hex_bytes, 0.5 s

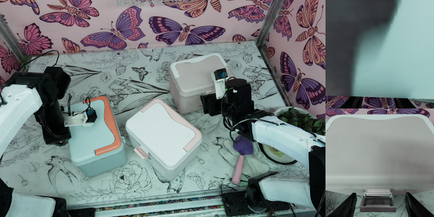R 177 660 497, -25 54 80, 96 1 29, 70. L -317 639 321, -15 99 -4, 39 2 -92, 43. Camera 782, 0 83 56, 100 0 0

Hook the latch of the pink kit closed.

8FD80877281BAF77F23AD8168077FF800800800AB9
